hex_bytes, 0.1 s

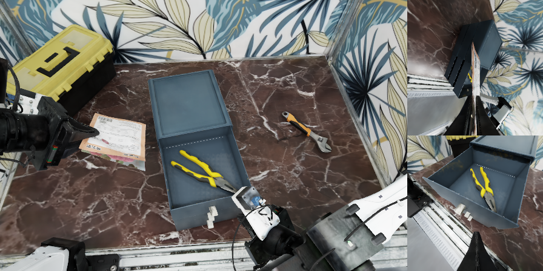R 81 583 174, -53 62 58, 73 0 68, 0. L -206 421 280, 53 72 45, 50 -69 52, 5. Camera 777, 0 83 55, 100 0 0

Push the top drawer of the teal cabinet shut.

82B7FD81D81F80F80EFFF800800800800800800FFF
